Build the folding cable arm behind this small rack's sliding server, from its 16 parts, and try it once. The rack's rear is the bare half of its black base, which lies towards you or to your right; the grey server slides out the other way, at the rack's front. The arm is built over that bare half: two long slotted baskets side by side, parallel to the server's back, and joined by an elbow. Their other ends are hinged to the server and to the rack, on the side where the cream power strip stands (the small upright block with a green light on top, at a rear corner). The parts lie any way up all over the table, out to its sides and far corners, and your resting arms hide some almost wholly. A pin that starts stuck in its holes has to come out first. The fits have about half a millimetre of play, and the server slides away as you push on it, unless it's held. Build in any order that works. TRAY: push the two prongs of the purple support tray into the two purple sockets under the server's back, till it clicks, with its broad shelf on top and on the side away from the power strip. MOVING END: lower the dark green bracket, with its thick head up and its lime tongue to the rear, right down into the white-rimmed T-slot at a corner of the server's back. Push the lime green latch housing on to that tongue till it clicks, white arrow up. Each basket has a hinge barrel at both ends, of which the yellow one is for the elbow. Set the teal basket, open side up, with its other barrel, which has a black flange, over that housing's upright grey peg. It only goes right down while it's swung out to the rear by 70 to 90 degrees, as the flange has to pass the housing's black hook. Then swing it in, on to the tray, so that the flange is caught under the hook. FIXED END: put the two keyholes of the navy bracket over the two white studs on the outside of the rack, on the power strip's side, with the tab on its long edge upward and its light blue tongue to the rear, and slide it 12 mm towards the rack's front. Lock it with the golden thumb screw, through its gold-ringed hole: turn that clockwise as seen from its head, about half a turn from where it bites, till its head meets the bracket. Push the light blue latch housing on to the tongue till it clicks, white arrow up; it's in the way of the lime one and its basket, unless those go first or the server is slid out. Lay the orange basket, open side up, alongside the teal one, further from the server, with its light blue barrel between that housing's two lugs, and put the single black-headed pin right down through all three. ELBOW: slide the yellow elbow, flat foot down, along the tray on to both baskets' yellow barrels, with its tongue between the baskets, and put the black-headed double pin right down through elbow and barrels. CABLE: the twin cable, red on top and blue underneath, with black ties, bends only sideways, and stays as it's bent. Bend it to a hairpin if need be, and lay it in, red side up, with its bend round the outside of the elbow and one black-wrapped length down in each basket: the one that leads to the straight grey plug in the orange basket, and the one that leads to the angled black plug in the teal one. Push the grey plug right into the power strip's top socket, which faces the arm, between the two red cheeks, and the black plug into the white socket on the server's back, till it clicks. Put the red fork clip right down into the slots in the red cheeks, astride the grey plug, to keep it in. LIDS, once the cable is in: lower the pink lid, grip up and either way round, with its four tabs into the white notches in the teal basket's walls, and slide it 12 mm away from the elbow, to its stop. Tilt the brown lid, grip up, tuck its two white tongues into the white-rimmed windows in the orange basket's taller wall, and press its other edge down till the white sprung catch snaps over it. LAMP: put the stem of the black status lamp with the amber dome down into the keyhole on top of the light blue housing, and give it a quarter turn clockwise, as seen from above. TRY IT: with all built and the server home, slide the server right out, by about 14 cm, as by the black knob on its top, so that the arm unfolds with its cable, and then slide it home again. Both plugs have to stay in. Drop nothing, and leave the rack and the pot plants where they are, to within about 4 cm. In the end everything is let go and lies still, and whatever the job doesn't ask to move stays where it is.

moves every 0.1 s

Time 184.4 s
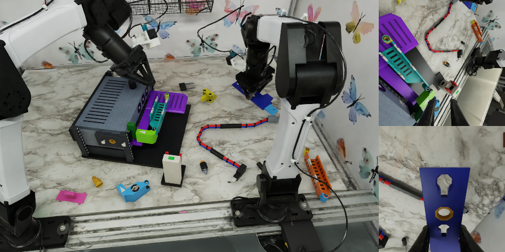C546 R548641418511598518577480561039 L473613398564576489559442443023

R472477487504473491490 L536466497501517472505
R474478484504474491490 L535466496501517472500
R477479482505474491490 L535465495502517472500
R478480480505474490490 L526471495502514478500
R479480480506474490490 L517477495501510483500
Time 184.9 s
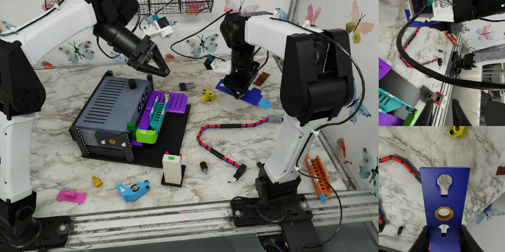C546 R537634411513595528550470581039 L484606399578559479535431436026

R480480480506474490490 L509482495501506488500
R481481480506474490490 L506485496501505491500
R482482479506474490490 L505487498501504492500
R482483479507474490490 L504488498501504493500
R482483478507475490490 L503490498501503494500
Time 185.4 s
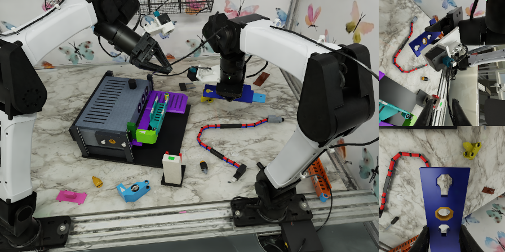C546 R528627401510592539517460590039 L486603398581554476527430434026

R483483477507475489490 L502494499500502496500
R483483477507475489490 L501497500
R485484477507475489490 L500499500
R486484476507476489490
R486485476508476489490
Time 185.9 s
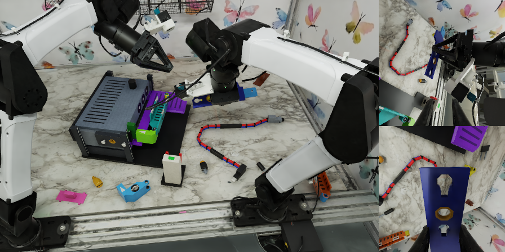C546 R519621391504587549482453586039 L486602397582551475524429434026

R486485475508476489490
R487486475508476489490
R491486476509477489490
R494487476510477490490
R498488478511477490490
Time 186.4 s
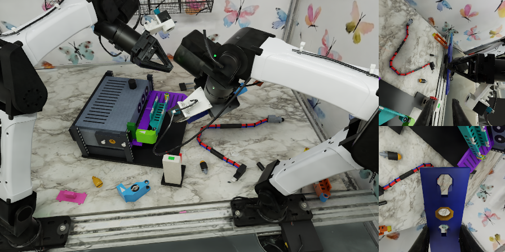C546 R513616379494582557450449570039 L486602397582551475524429434026

R500488479511477490490
R500489482512478491490
R499489484512478491490
R493491488513477492490
R488491491513477492490
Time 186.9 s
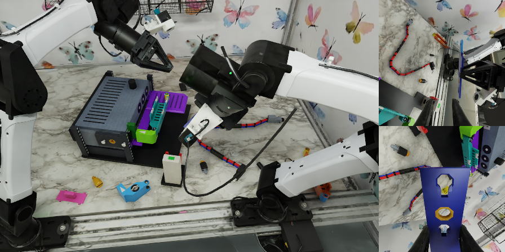C546 R512613370482576562427447543039 L486602397582551475524429434026

R475495504511482494490
R464496515509487496490
R458496521508490499490
R466497518506493500490
R471495518505495503490
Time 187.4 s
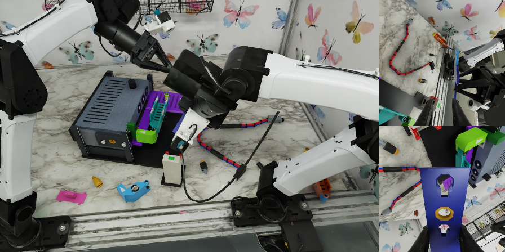C546 R502615374478574564417451528039 L486602397582551474524429434026

R476494518504497504490
R476496519503498504490
R477497516503498503490
R479495514503498504490
R481494512503498504490
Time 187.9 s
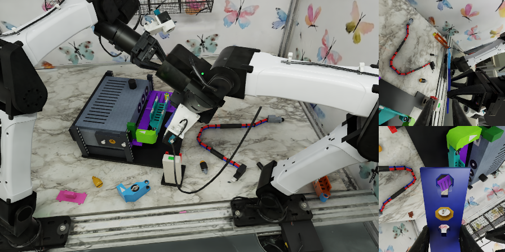C546 R497616380478573565417451527039 L486602397582551474524429434026

R483494511502498504490
R484494510502498504490
R484493510502498504490
R484493510502499504490
R486492508502499504490
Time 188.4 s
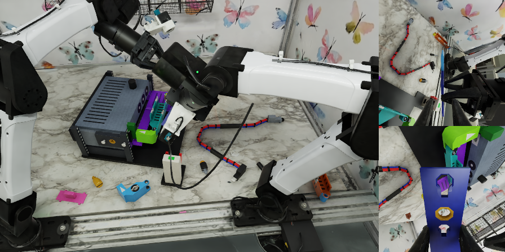C546 R495618382478573565417451526039 L486602397582552475525429434026

R488491506502499504490
R489489505503499505490
R490489504503499505490
R490489504503499504490
R491490504502499504490
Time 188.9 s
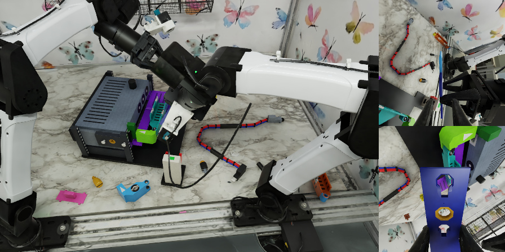C546 R494617383476572565417450525039 L486602397582552475525429434026

R492491503502500503490
R494492502501500503490
R496496501
R499499501
hold
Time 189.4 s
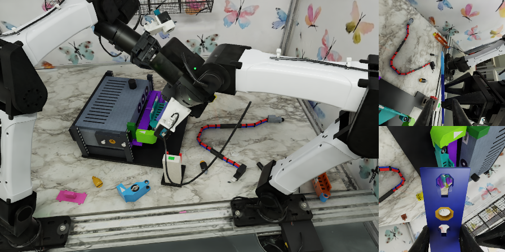C546 R492615384474571566418447524039 L486602397582552475525429434026

hold
L509505497
L516510495
L520511493
L520504493503500499500
L517497495505499498500
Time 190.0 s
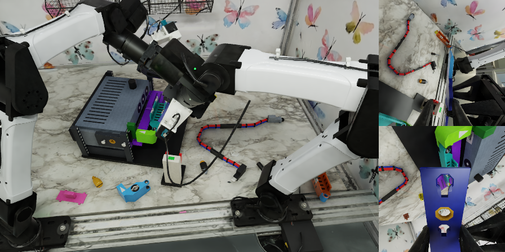C546 R494616384476572565418449526039 L490609397581553474527427437026

R497497501 L517497494504500498500
R495496501 L517497493504501498500
R494495501502499503490 L518498492503502498493
R493495501502498503490 L519500491503503498493
R492495501502498503490 L520502490503503498500
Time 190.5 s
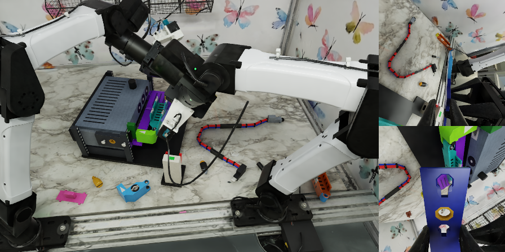C546 R495616384479572566417451528039 L492608397582553477528428436020

R491495501502498504490 L520505491502503498500
R491495500501497504490 L520505491502503499500
R490495500501497504490 L519505491502504499500
R489495500502497504490 L517505491502504499500
R502501499 L510505496
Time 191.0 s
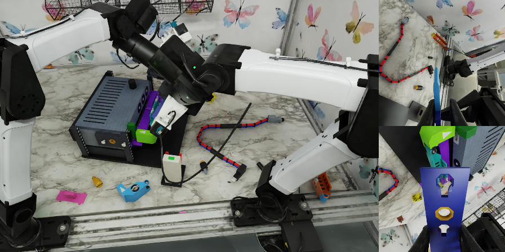C546 R489613385470568567421443522039 L497608393582552475524429434020

R512507498498502495490 L503506502
R514509498497502494490 L501505504
R514509498497502494490 L501505504
R512508498498502494490 L501504503
R509506498498502496490 L500504503
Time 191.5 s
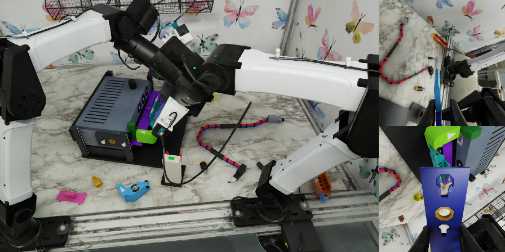C546 R491614384472570566419446523039 L498609393582552475524429434020

R507504499499502497490 L500503502
R504502500
R502500501
hold
hold
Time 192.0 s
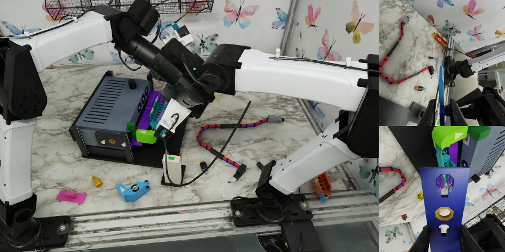C546 R492615383474571566418448524039 L498610393582552475525429434020

hold
hold
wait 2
L499498501
L498497502
L498497502
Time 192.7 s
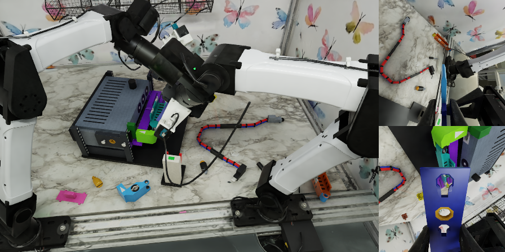C546 R492615384475571566418448525039 L497610394582552475525429434020

L499497501
L500497499500501499494
L500497498500501500494
L500498498500501500491
L500497498500501500492
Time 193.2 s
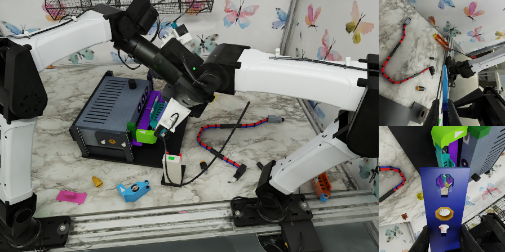C546 R492615384475571566418448525039 L497609394582552475525429434008

L500498498500501499494
L500500499500501500495
hold
hold
L500500499500500500504
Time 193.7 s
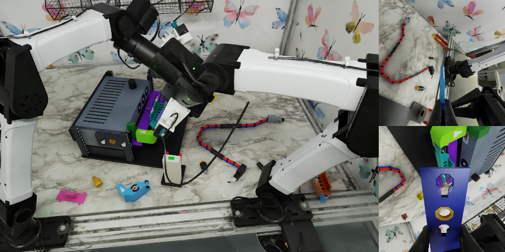C546 R492615384475571566418448525039 L497609394582552475525429434005

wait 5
R500500500500500500514
R500500500500500500511
R500500500500500500510
hold
hold
